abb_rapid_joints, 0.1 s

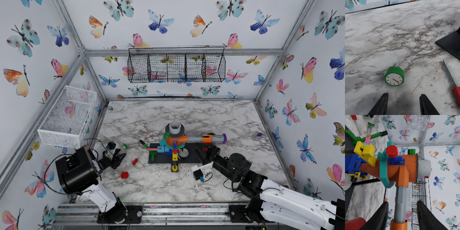R joints 52 50 24 19 5 -87, 219 -53 238, 69 72 -13, 12 6 99, 46. L joints 37 100 26 16 59 52, 303 355 27, 73 -52 -44, -57 -82 2, 45. Camera -114 60 881, 63 0 -77, -1 -100 0
T_ROB_R: MoveAbsJ [51.9,50.0,23.9,19.0,5.2,-87.1], vmax, fine, tool0;
T_ROB_R: g_MoveTo 46.0;
T_ROB_L: MoveAbsJ [37.0,100.0,26.2,15.9,59.3,52.2], vmax, fine, tool0;
T_ROB_L: g_MoveTo 44.8;

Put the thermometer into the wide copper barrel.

T_ROB_R: g_MoveTo 46.2;
T_ROB_L: MoveAbsJ [37.6,101.4,27.8,19.1,61.2,51.1], vmax, fine, tool0;
T_ROB_L: g_MoveTo 45.3;
